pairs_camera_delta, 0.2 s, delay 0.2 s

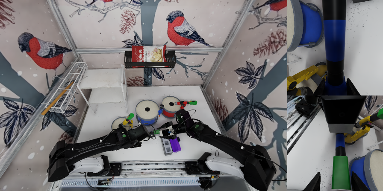R 103 235 737, -84 32 43, -23 -94 26, 47. L -39 260 745, 17 20 97, 19 96 -23, 31. Camera 879, 0 -65 -76

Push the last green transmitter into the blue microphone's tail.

R: position x=-10 y=-6 z=+5 rotation rx=+1.5 ry=+0.6 rz=+1.4 grip=+1 | L: position x=+0 y=+0 z=+0 grip=-31
